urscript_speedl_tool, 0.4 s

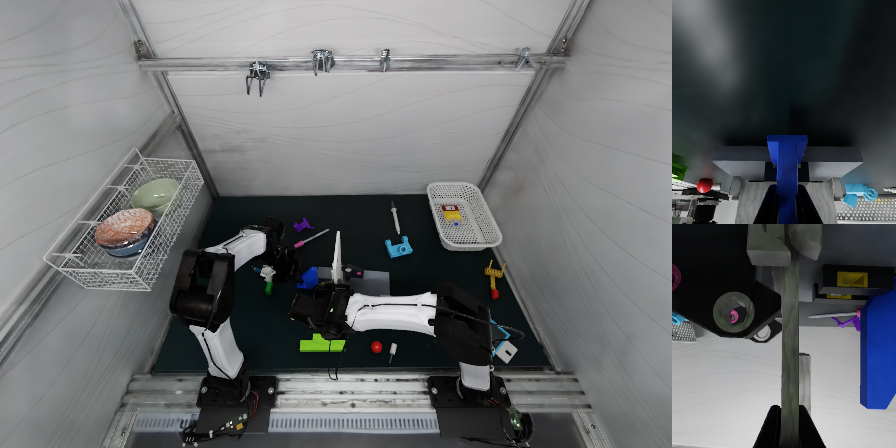R -5 727 388, 9 49 87, -100 3 9, 8. L -124 798 441, 50 86 -5, 10 0 99, 12. Camera 862, -1 76 65, 100 1 0

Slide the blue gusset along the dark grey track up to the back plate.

speedl(in_tool([0.000, 0.000, 0.000, 0.00, 0.00, 0.00]), a=5) # right
rq_move(255) # right
speedl(in_tool([-0.016, 0.000, 0.011, 0.00, 0.00, 0.00]), a=5) # left
rq_move(255) # left
